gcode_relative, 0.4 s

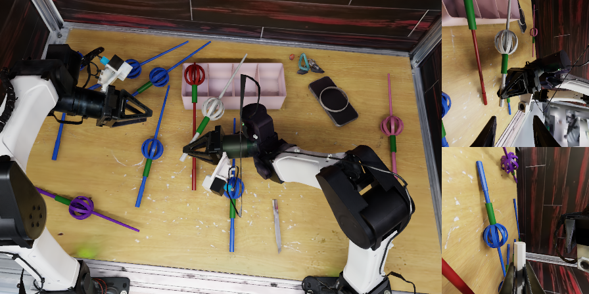R 315 68 109, 1 97 -24, 7 24 97, 11. L 358 164 204, 3 -88 -47, -20 -47 86, 40. Camera 1 6 846, 40 -2 -92, 0 -100 2

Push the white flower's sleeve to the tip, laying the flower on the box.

T1 G91 G1 X-9.2 Y33.1 Z8.5 A4.5 B-2.1 C7.3 S8.6
T2 G91 G1 X0.0 Y0.0 Z0.0 A0.0 B0.0 C0.0 S39.5
